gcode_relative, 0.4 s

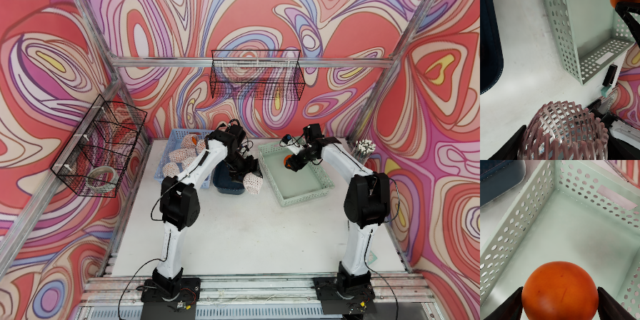R 484 -178 122, 39 32 -86, 70 -71 6, 68. L 358 9 174, -12 -57 -81, -3 -82 58, 69. Camera -130 63 885, 63 0 -77, -1 -100 0

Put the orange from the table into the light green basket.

T1 G91 G1 X-0.8 Y-0.6 Z-52.8 A-0.1 B-0.2 C0.1 S63.0
T2 G91 G1 X-54.1 Y-33.1 Z-21.1 A13.6 B-8.3 C-27.0 S59.0
